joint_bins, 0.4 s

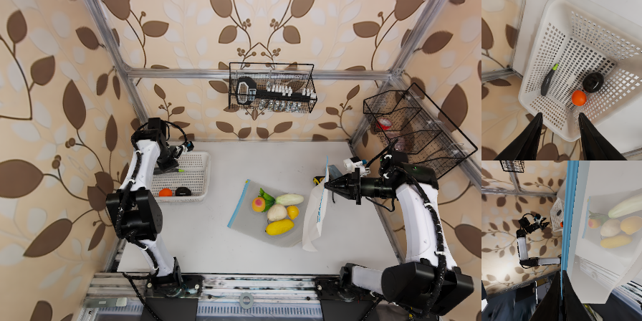R joints -15 73 79 -86 -65 12, 238 -210 323, 30 86 -41, -15 -38 -91, 3. L joints 7 104 100 -66 -2 67, 413 364 208, 35 8 -94, -80 -49 -34, 51. Camera -123 62 889, 63 1 -78, 1 -100 0

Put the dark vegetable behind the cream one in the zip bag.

128 128 128 128 128 128 0 146 154 162 120 132 153 139
